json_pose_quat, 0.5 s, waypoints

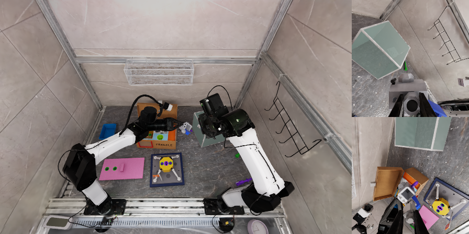R 273 -183 371, 58 11 -81, -74 -33 -58, 15. L 341 -76 288, 27 -92 -27, -50 -38 78, 20. Camera -131 -48 905, 65 -1 -76, 0 -100 1
{"right": {"position": [0.273, -0.183, 0.371], "rotation": [0.222, -0.784, 0.537, -0.218], "gripper": 0.015}, "left": {"position": [0.341, -0.076, 0.288], "rotation": [0.540, 0.786, -0.138, 0.266], "gripper": 0.020}}

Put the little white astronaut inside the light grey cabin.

{"right": {"position": [0.290, -0.156, 0.350], "rotation": [0.251, -0.780, 0.526, -0.227], "gripper": 0.008}, "left": {"position": [0.341, -0.075, 0.288], "rotation": [0.539, 0.787, -0.135, 0.267], "gripper": 0.000}}
